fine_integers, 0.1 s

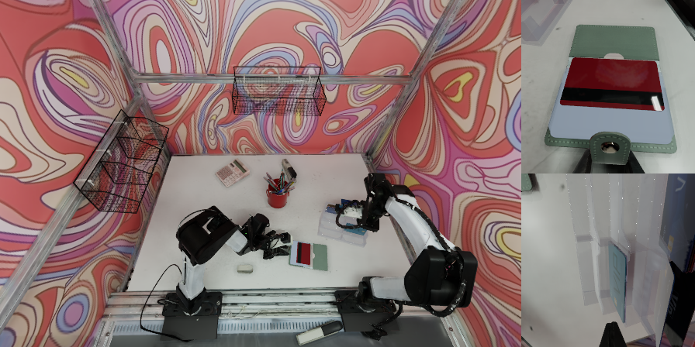R 243 -323 130, 10 -3 -99, 94 -31 11, 0. L 184 -41 13, -10 -85 -51, -99 11 2, 21. Camera -124 74 888, 63 -1 -77, -2 -100 1
24292,-32313,13042,24733,17924,953,0,18363,-4083,1291,14970,-16449,8294,2077

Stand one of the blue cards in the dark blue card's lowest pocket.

26180,-33798,14061,24537,18262,832,0,18368,-4092,1293,14990,-16430,8298,1388
